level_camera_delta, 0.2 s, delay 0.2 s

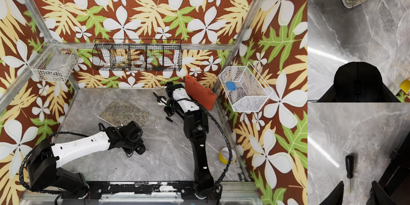R 124 815 568, 1 100 4, 60 -4 80, 44. L -84 785 328, 33 91 24, 74 -40 54, 57. Camera 882, 1 78 63, 100 -1 0

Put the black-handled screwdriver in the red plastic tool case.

R498505489495500500501 L500500500500500500474
